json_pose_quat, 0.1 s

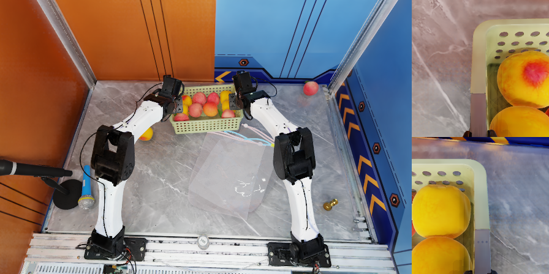R 578 -119 97, 63 6 -77, 11 -99 1, 11. L 550 163 96, 63 7 -78, 11 -99 0, 11. Camera -99 -11 933, 51 3 -86, 3 -100 -1
{"right": {"position": [0.578, -0.119, 0.097], "rotation": [0.014, -0.940, -0.052, -0.336], "gripper": 0.011}, "left": {"position": [0.550, 0.163, 0.096], "rotation": [0.020, -0.941, -0.051, -0.333], "gripper": 0.011}}

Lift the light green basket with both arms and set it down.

{"right": {"position": [0.602, -0.114, 0.105], "rotation": [0.021, -0.912, -0.054, -0.405], "gripper": 0.001}, "left": {"position": [0.573, 0.166, 0.104], "rotation": [0.026, -0.915, -0.051, -0.400], "gripper": 0.000}}
